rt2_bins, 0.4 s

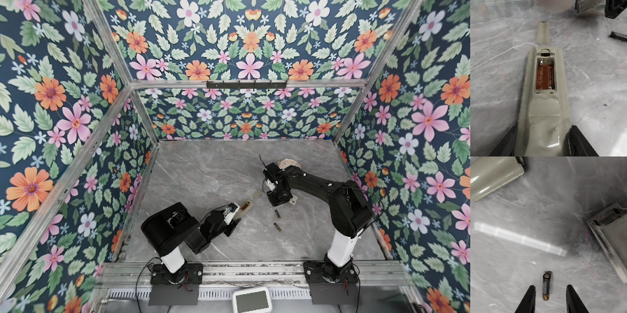R 282 -126 49, 1 0 -100, 34 -94 0, 31. L 231 74 15, 60 -61 -52, -71 -70 0, 49. Camera -127 73 901, 64 0 -77, -1 -100 0

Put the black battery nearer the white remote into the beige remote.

0 97 120 124 129 127 119 174 128 128 128 128 128 128 239
